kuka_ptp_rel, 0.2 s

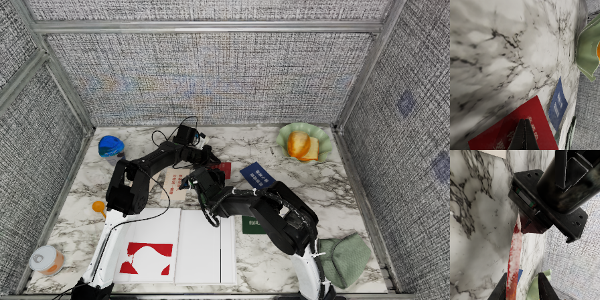R joints 46 119 70 7 40 -60, 430 -20 76, 86 -6 -50, 50 -2 86, 31. L joints -21 151 119 -22 42 -39, 530 -20 21, 18 -78 -59, -3 -61 79, 0. Camera -124 -53 888, 64 0 -77, 0 -100 0

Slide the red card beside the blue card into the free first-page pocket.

R: PTP_REL {A1 -0.14, A2 -0.09, A3 -0.01, A4 -0.15, A5 -0.07, A6 -0.15}
R: GRIP(30.0)
L: PTP_REL {A1 0.01, A2 -0.01, A3 0.16, A4 -0.28, A5 -0.02, A6 0.02}
